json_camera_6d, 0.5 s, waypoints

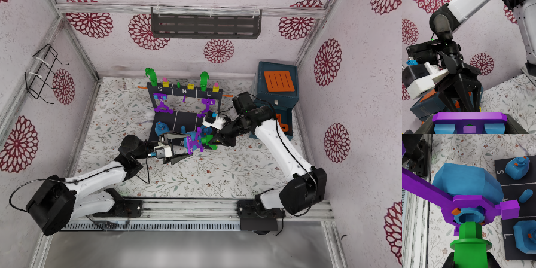R 44 19 822, -73 35 58, 11 -78 61, 27. L -46 40 744, 99 -12 -8, 13 99 10, 64. Camera 972, 2 -48 -88
{"right": {"position": [0.044, 0.019, 0.822], "rotation": [-0.670, -0.512, -0.538, 0.111, -0.785, 0.610], "gripper": 0.027}, "left": {"position": [-0.046, 0.040, 0.744], "rotation": [-0.069, 0.106, -0.992, 0.128, 0.987, 0.097], "gripper": 0.064}}

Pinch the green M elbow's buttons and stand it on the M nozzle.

{"right": {"position": [0.065, -0.021, 0.819], "rotation": [-0.648, -0.579, -0.495, 0.239, -0.772, 0.589], "gripper": 0.000}, "left": {"position": [-0.046, 0.040, 0.744], "rotation": [-0.069, 0.106, -0.992, 0.128, 0.987, 0.097], "gripper": 0.023}}
